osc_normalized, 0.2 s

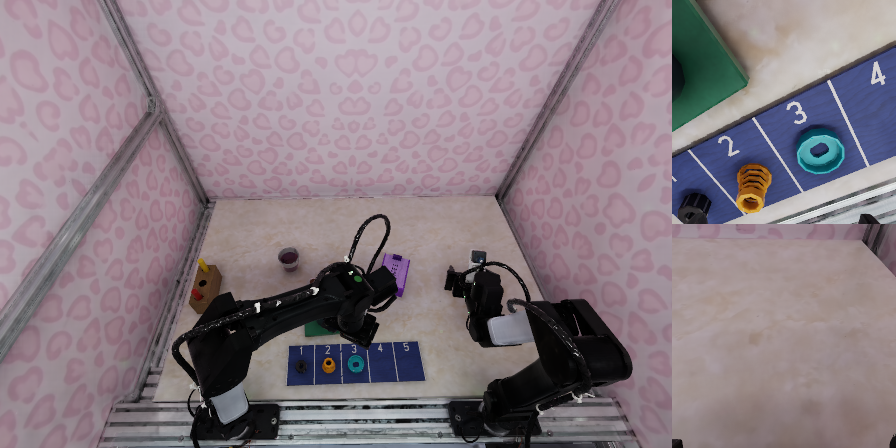R 367 -328 80, 90 -20 -38, -17 -98 10, 92. L 166 31 120, 0 -1 -100, -46 -89 1, 71. Camera -115 61 884, 64 0 -77, -1 -100 -1

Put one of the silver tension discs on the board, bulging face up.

[0.000, 0.000, 0.000, 0.000, 0.000, 0.000, -1.00, 0.132, 0.084, 0.216, -0.001, 0.004, 0.022, -0.67]
